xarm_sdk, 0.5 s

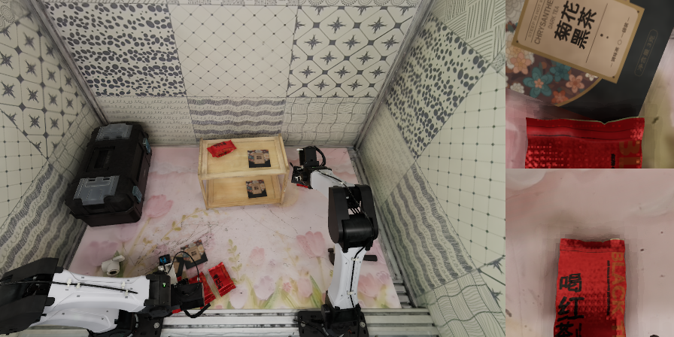R 514 -287 57, 58 -15 -80, -25 -97 0, 64. L 88 181 16, 35 12 -93, 29 -96 -1, 60. Camera -104 -49 882, 63 -2 -78, -1 -100 2
right.set_servo_cartesian([513.9, -286.7, 56.7, -179.9, -36.7, -14.6])
right.set_gripper_position(583)
left.set_servo_cartesian([87.9, 181.1, 15.5, -179.3, -21.5, 16.4])
left.set_gripper_position(547)

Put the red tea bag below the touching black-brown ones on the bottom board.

right.set_servo_cartesian([448.7, -281.3, 83.1, -180.0, -38.9, -9.6])
right.set_gripper_position(647)
left.set_servo_cartesian([88.8, 181.6, 14.2, -179.3, -21.5, 16.2])
left.set_gripper_position(361)
